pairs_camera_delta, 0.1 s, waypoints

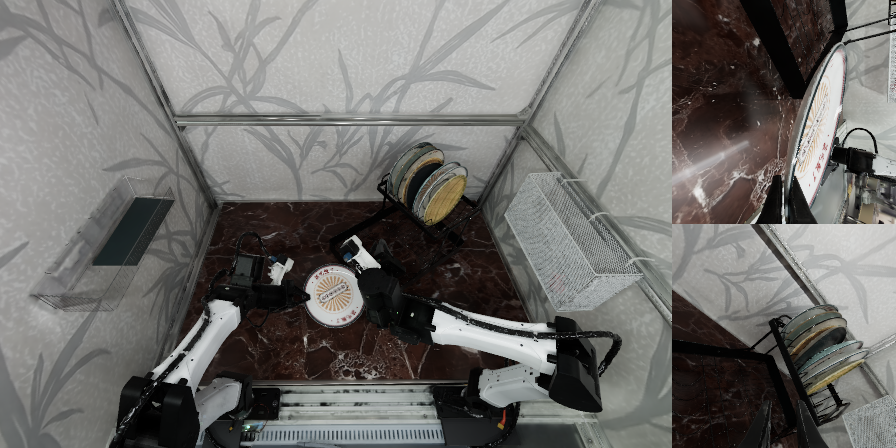R 108 54 708, 10 -71 70, 67 -47 -57, 18. L -85 203 790, 78 18 60, 61 -42 -67, 4. Camera 897, 0 -64 -77

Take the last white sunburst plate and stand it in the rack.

R: position x=-55 y=+24 z=-20 rotation rx=-2.0 ry=+9.4 rz=-22.2 | L: position x=-10 y=-87 z=-21 rotation rx=-0.1 ry=-6.2 rz=-6.5 grip=-4
